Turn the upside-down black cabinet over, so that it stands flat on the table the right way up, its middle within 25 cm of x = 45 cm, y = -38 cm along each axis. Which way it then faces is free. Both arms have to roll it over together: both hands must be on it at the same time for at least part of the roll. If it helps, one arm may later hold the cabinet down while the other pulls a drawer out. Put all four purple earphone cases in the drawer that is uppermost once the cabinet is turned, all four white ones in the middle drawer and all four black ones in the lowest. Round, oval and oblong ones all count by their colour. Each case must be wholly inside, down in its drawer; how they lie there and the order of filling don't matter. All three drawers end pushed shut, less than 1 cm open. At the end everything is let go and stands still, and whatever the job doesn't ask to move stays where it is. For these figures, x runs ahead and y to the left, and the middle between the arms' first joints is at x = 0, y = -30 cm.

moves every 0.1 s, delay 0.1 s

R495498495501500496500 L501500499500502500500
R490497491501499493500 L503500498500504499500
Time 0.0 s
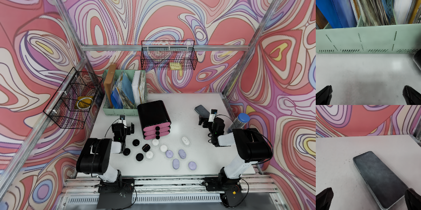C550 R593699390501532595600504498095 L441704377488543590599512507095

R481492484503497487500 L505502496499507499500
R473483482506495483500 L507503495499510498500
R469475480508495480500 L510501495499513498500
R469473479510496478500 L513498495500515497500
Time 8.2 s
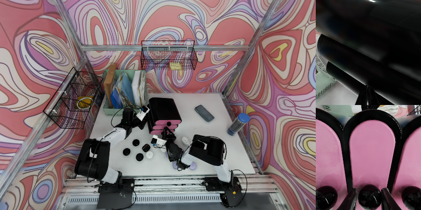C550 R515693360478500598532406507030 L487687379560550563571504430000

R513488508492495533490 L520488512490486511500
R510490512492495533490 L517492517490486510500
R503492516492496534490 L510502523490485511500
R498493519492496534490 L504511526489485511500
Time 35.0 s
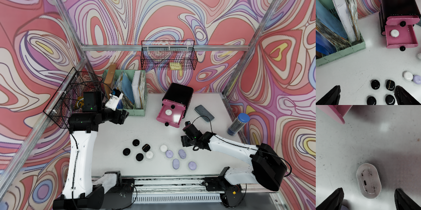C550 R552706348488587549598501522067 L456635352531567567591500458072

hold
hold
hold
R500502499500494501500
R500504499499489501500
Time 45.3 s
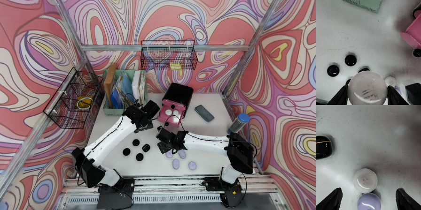C550 R513704337477590536583499555071 L481665349490590542595496531050

R502510492497496499500 L530503538508513495490
R503509493497497499500 L534507543508514495490
R503509494497497499500 L530505538507512495490
R503509494497497499500 L531505538508512495490
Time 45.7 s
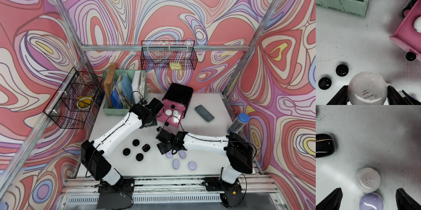C550 R513704336476591535582500557071 L488670358494590543598497520050

R503507495498497499500 L533504539509513494490
R502504497 L536507543509514495490
R500501499 L532505537508512495490
R500500500 L534505537508513495490
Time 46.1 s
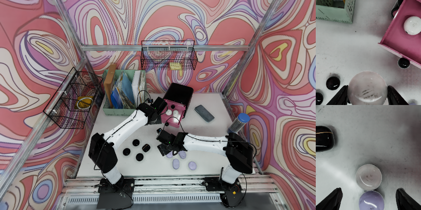C550 R514706335476592532581500559071 L495675366497589545600498510050

L536505537509514495490
L540508540510516495490
L535506534509514495490
L534506533509513496490
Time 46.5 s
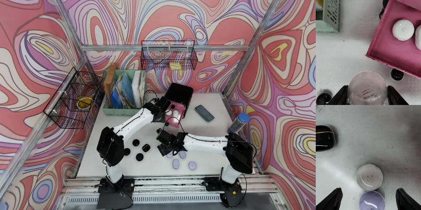C550 R513707335476592532581501559071 L502682373500588547600500499050

L533502532509512496490
L533501532509511495490
L531502527508511495490
L527500523507510495490
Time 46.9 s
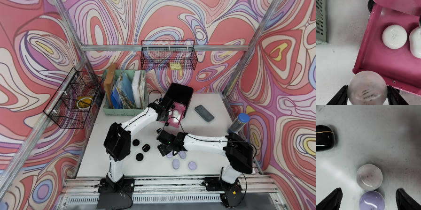C550 R513707335476592532581501559071 L507687380502587549600503490050

L525498521507508495490
L523495520507506494490
L521495518506504494490
L520495517506503494490
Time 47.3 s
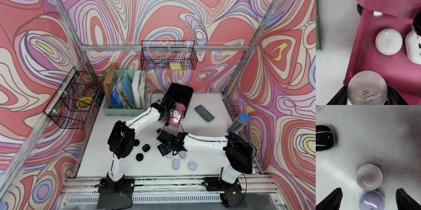C550 R513707335476592532581501559071 L510690383504586550599504486050

L519496517506503495490
L518497517505503495490
L517496516505503495490
L514495514505503495490
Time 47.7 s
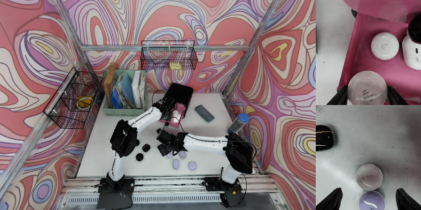C550 R513707335476592532581501559071 L513691385504586550599504485050

L512493512505503495490
L512491511506503495490
L512491511506502494490
L512491511505502494490
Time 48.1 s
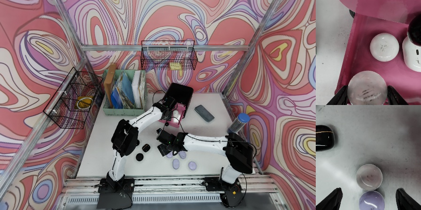C550 R513707335476592532581501559071 L513692385504586550599504485050

L510492510505502495490
L508494507503502496490
L506496505502501497490
L504497503
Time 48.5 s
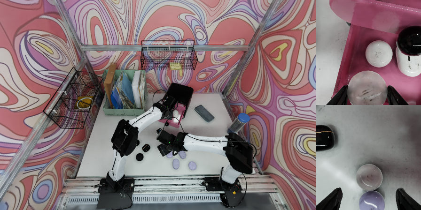C550 R513707335476592532581501559071 L515691388508584554599501483050

L501499501
hold
L499502499
L499502499
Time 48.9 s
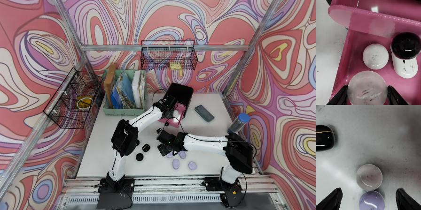C550 R513707335476592532581500559071 L516690388510583554599500483050

L498502499
L498502499
L498502499
L499501499
L499501499
L499501499
R500513502 L497513500
R499526504499500499500 L496526500499501501490
R498533505 L496532500
R494535507 L497534499
R494531506 L498524501
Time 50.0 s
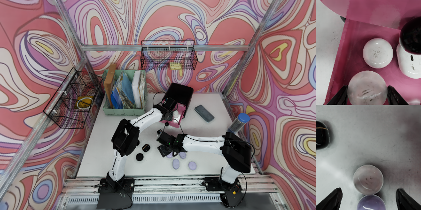C550 R514712335477592532581500559071 L516696387509584553598501483050

R494524505 L498517502
R495516504500499501463 L497513501500500500514
R496513503500499500463 L496511500499500500513
R498511502499499499480 L497498501499500500510
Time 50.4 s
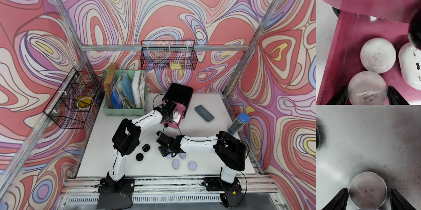C550 R513717336476591533581500559052 L516699388510583554598500482057

R499511501499499499485 L499486502
R500511500498499498485 L500473502
R500511501498499498485 L501461503500501500500
R500498499498499499490 L490454497500503499500
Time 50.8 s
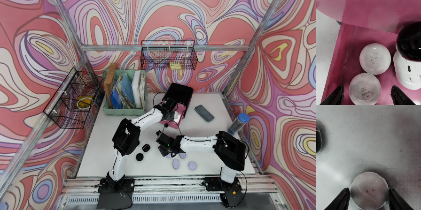C550 R512717337475591533581501559050 L518693389511583555598499482062

R500486496 L479452491499505500500
R502473493499500499490 L462452481498506501500
R502460492501501500490 L453443477500507500500
R512449497505503501490 L448439473502508499505
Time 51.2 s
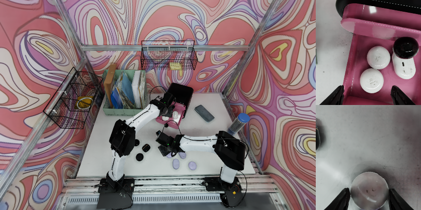C550 R513716336477592531580500559050 L512683388513584553598499479062

R520439503508505503490 L446445469502509499505
R527435516510507503490 L446457467501509500506
R531437529510508502490 L448464465501510501500
R528449537508508502490 L454472466500510501505
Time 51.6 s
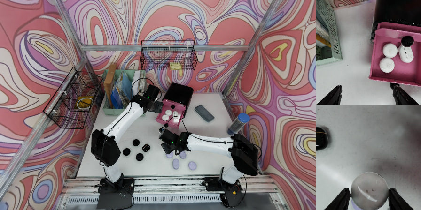C550 R518702337477590537582498557050 L495663383518580557597497475069

R522458540507507502490 L461475467501510501500
R517464536506506502490 L466478469501509500500
R509470523505503502490 L479488476500508501500
R504472526504503503490 L479489476500507500500
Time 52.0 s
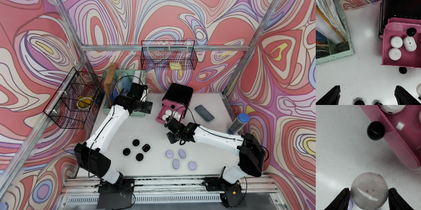C550 R526693350481588543588495548050 L481654376521579558595497470073

R503474530503504504490 L477488474501507500500
R502474539503506506490 L469484470501507499500
R501481529502504505490 L477485474502506499500
R498484527501503505490 L480484472503507499500
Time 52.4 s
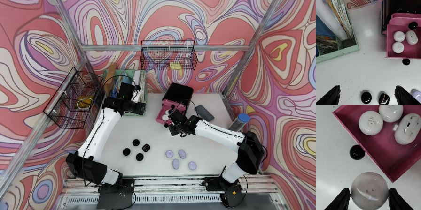C550 R529688360482586547591497542050 L472649371522578558594498467073

R496484531502503506490 L480487470502508499500
R494482541502504507490 L475486467502508499500
R496483532503503506490 L481489473502506499500
R493486530503501505490 L485487472503508500500
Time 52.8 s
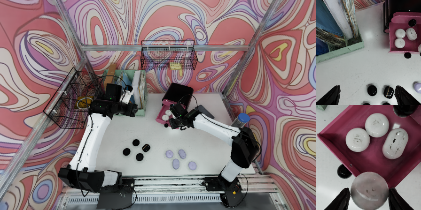C550 R530687371482586548593499536050 L463644364524576560593498465073

R492490530503498504490 L485484471504508500500
R490490531503498504490 L485484473504507499500
R494502524502498503490 L487483475504506499500
R496512514501498503490 L493483478504507499500
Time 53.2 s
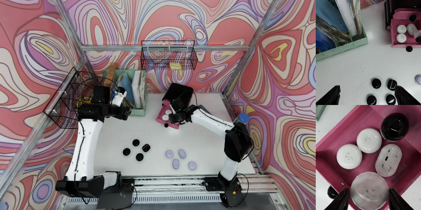C550 R530689379482586548594500535050 L456641358526575561593499462073

R493516506502498503490 L499488484503506499500
R493521503502498503490 L502492488503505499500
R493520502502499503490 L506494490502505499500
R493517502502499503490 L505493492503504499500
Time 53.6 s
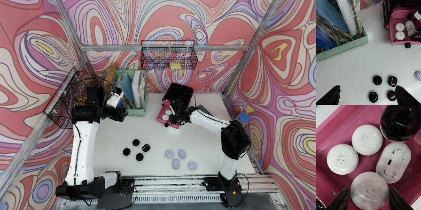C550 R531696381482586547593500536050 L454639355527575561591499460073

R493511502502499503490 L504493493503503499500
R494511499 L503493494503502499500
R496510497499499500514 L503494495503502499500
R497509495498499500513 L502496496
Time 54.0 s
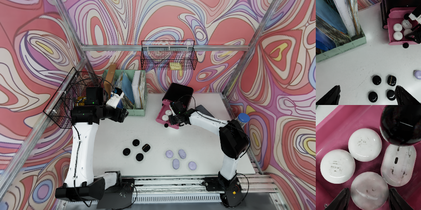C550 R530698383480584551593501536051 L455637354529574561591500458073

R498493495498499500510
R497479496499499500500
R498468495499501500500 L499502501
R497458495501503500500 L499502501
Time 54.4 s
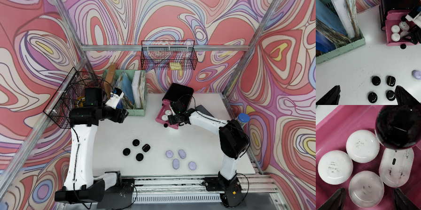C550 R530697383481584550594501535061 L455636353530572562590500457073

R493454489504510501500 L499502501
R490453482506516501500 L500502501
R484460471507522501500 L500502501
R482465467508526502500 L500502501
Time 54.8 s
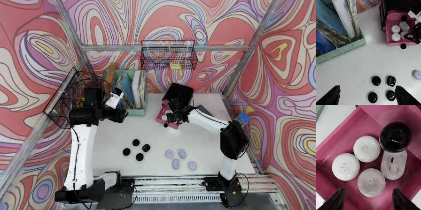C550 R527690381486584552596498529061 L455636353530572562590500457073

R483476469510530503500 L500502501
R485488472511532504500 L500502501
R490506481511533503500 L500502501
R495518489511532502500 L500502501
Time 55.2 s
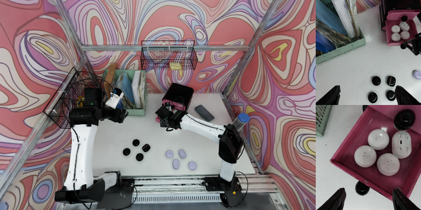C550 R518686370498580560600497507061 L455636353530572562590500457073

R500514496509526502500
R502507501510522503500
R501499503510518504500
R499498503509516503500
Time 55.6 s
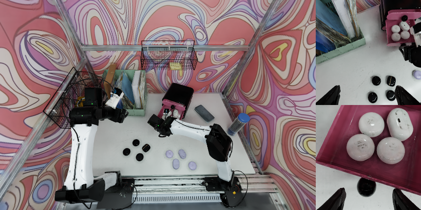C550 R517695368513576563599497484061 L455636353530572562590500457073

R499501502508513502500
R500500501506511501500
R501499500506509500500
R500497500506508500500
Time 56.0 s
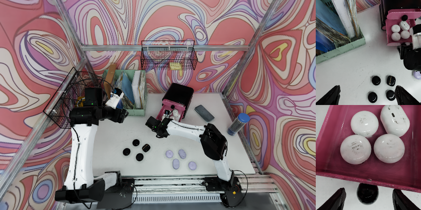C550 R516699370519574565596500472062 L455637353530573562590500457073

R499497500505507500500
R499498500505507500500
R500496499504505500500
R500494498504504500500
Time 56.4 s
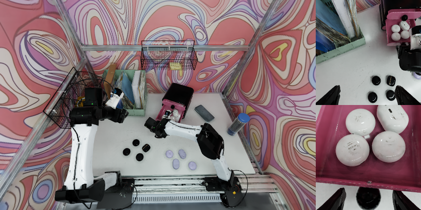C550 R516701370523573565594501466062 L455637353530573562590500457073

R500491498504502499500
R500491498503502499500
R500491498503501498500
R500491497503501498500
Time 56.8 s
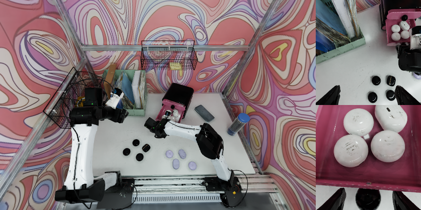C550 R517701370523572565593502464062 L455637353530573562590500457073

R499493498503500499500
R500495498
R501497500
R502498500
